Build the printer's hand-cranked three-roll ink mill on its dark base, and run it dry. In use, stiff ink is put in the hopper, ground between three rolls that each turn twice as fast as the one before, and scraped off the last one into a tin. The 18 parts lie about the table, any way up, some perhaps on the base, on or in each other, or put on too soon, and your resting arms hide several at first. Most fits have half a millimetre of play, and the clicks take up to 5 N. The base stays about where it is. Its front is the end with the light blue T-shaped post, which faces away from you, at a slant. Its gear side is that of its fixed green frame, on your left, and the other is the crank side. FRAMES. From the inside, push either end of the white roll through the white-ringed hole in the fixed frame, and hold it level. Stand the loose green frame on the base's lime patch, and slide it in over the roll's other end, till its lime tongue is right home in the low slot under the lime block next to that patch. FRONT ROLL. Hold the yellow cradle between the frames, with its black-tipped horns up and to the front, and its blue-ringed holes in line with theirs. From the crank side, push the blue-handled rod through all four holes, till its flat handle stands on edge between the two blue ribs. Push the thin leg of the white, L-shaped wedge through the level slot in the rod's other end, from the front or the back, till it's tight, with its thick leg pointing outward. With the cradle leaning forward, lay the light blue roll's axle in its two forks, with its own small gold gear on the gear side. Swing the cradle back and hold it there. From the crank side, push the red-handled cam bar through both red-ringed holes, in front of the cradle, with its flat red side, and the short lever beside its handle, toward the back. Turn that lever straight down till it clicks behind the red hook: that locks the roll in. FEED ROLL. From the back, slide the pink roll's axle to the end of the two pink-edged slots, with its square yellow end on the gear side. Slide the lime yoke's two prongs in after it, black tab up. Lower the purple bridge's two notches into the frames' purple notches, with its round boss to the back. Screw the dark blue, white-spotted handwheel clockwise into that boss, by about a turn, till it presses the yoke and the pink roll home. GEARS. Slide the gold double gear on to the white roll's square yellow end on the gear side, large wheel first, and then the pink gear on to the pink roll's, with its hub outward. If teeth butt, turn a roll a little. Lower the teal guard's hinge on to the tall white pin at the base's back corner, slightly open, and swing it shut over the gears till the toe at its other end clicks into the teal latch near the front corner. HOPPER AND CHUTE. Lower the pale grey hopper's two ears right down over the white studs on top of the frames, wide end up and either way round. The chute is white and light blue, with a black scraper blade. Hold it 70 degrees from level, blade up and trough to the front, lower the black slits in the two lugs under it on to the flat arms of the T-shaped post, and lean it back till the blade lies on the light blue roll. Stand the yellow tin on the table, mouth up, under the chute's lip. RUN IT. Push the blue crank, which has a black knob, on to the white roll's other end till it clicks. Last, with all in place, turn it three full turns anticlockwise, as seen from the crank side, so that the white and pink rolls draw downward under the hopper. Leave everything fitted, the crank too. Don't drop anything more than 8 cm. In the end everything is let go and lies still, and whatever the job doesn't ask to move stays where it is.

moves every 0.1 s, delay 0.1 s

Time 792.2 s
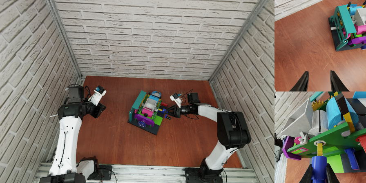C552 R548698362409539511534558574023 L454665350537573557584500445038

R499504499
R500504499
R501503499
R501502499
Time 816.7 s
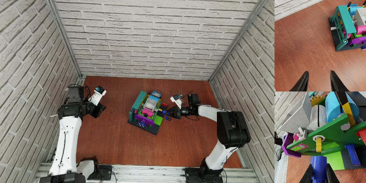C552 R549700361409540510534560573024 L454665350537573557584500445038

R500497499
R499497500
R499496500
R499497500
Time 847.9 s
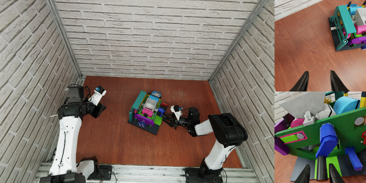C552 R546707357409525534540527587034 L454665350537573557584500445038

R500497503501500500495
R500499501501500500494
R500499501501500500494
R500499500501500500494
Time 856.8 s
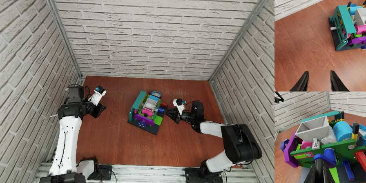C552 R546692359410525536542526587014 L454665350537573557584500445038

R494513489498498500500
R494513489497498500500
R494513489497498500500
R494513489497497500500
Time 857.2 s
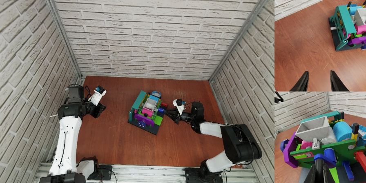C552 R546692358410524537542525587014 L454665350537573557584500445038

R494513489497497500500
R494513489497497500500
R494513489497497500500
R494513489497497499500
R494513489497497499500
R494513489497497499500
R494513489497497500500
R493520485496497499500
R493527480495497499500
R494534479494497498500
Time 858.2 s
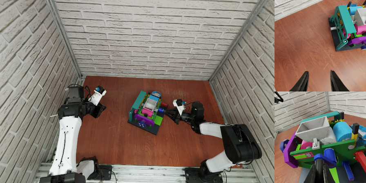C552 R546692358410524537542525587014 L454665350537573557584500445038

R495540481493498498500
R499540491495499498500
R501540501497501498500
R505536509499502498500
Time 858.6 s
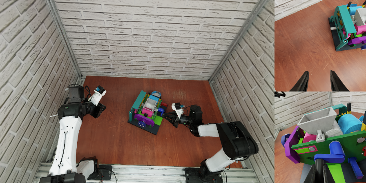C552 R545699355409524533539526588014 L454665350537573557584500445038

R508530516502503498500
R510520522504503498500
R512516524504502499500
R512508526505501499500
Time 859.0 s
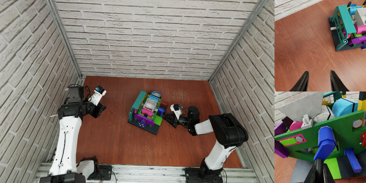C552 R546707358410526534541529587014 L454665350537573557584500445038

R512502526506500499500
R511494524506500499500
R509489521506498500500
R506487514504497501500
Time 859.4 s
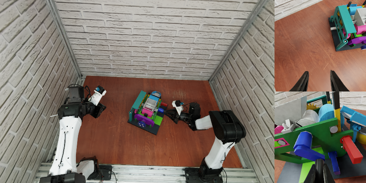C552 R550706367411525537543525587014 L454665350537573557584500445038

R504487510502497501500
R502484506500497500500
R502478505
R500475499500498500500
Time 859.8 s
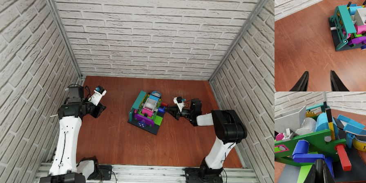C552 R551702370409523534539526588014 L454665350537573557584500445038

R497476493499498500500
R494481486498498500500
R493485482497499500500
R491489478
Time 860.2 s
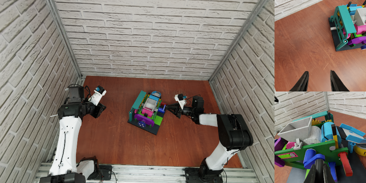C552 R551694369408524533538527588014 L454665350537573557584500445038

R490492475
R489497473498499500500
R489502472
R490509473498499500500
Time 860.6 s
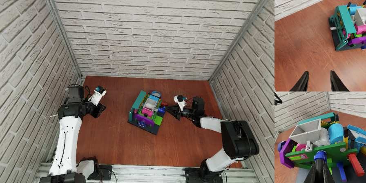C552 R548691363409525533540528588014 L454665350537573557584500445038

R490514472497499500500
R492520475497499500500
R493525477497499500500
R496530481497499500500
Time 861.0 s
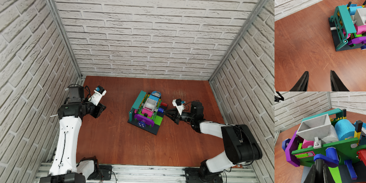C552 R546693357410526534541527587014 L454665350537573557584500445038

R497534483497500499500
R500536491498500499500
R502537499499500499500
R505535507500501499500
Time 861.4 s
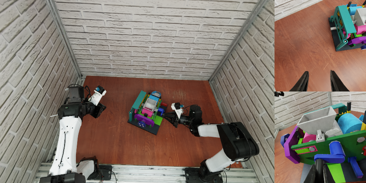C552 R545698355409525534540526588014 L454665350537573557584500445038

R507530514502502499500
R507518513504503499500
R508512515504502499500
R508510515504501499500
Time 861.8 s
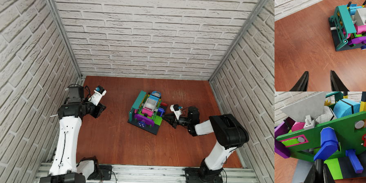C552 R546706357410526534541528587014 L454665350537573557584500445038

R509510516503501499500
R507508513503501499500
R506505511503501499500
R505503511503500499500
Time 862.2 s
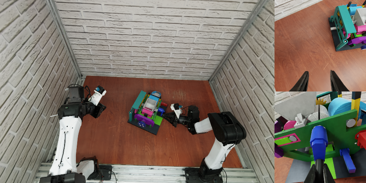C552 R547708360410526534541528587014 L454665350537573557584500445038

R505502513503500500500
R505501514503500500500
R504500514504500500500
R503499511504499500500
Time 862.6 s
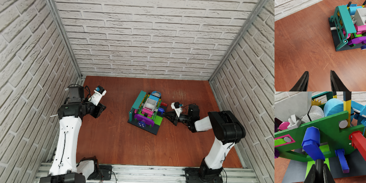C552 R548708363410526535542528586014 L454665350537573557584500445038

R501500507504499500500
R500501503503498500500
R498502501502498500500
R498502500502498500500
